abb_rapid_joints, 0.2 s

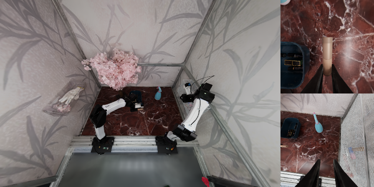R joints -37 83 111 -88 -26 -38, 273 -420 358, 62 6 -78, 12 -99 1, 34. L joints -41 107 82 -44 16 42, 289 -14 108, 7 -43 -90, -100 -6 -5, 19. Camera -131 -36 899, 64 -2 -77, -1 -100 2
T_ROB_R: MoveAbsJ [-37.0,82.9,110.9,-88.2,-25.5,-37.8], vmax, fine, tool0;
T_ROB_R: g_MoveTo 34.3;
T_ROB_L: MoveAbsJ [-41.2,107.0,82.4,-44.4,16.2,42.4], vmax, fine, tool0;
T_ROB_L: g_MoveTo 19.3;

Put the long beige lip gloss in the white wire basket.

T_ROB_R: MoveAbsJ [-35.4,81.8,105.6,-89.5,-33.0,-34.1], vmax, fine, tool0;
T_ROB_R: g_MoveTo 34.1;
T_ROB_L: MoveAbsJ [-42.5,108.5,87.6,-42.5,20.1,40.7], vmax, fine, tool0;
T_ROB_L: g_MoveTo 6.1;
